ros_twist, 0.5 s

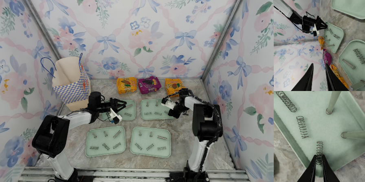R 398 -275 20, 21 35 -91, 83 -55 -2, 17. L 395 35 157, 28 -93 -24, -3 25 -97, 30. Camera -103 -56 878, 64 1 -76, -3 -100 -3

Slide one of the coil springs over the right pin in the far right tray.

right_twist: {linear: {x: -0.001, y: 0.003, z: 0.109}, angular: {x: 0.03, y: 0.02, z: -0.05}}
right_gripper: {position: 0.000}
left_twist: {linear: {x: 0.000, y: 0.000, z: 0.000}, angular: {x: 0.00, y: 0.00, z: 0.00}}
left_gripper: {position: 0.031}
